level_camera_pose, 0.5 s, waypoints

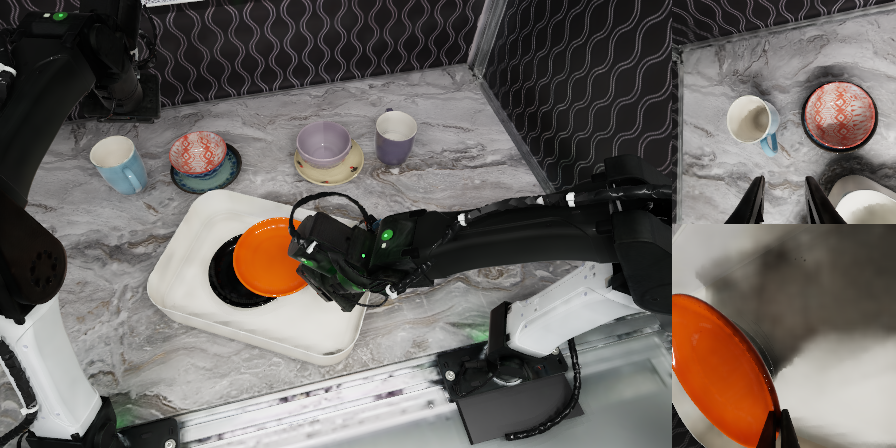R -33 638 315, -42 84 35, 69 55 -47, 4. L -333 491 539, -27 85 45, 96 21 18, 31. Camera 723, 0 84 55, 100 0 0
R492659329458584535569555453004 L417623385473585545596521518031

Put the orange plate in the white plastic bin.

R481661329446577534566564459000 L408617380469585543594522525032
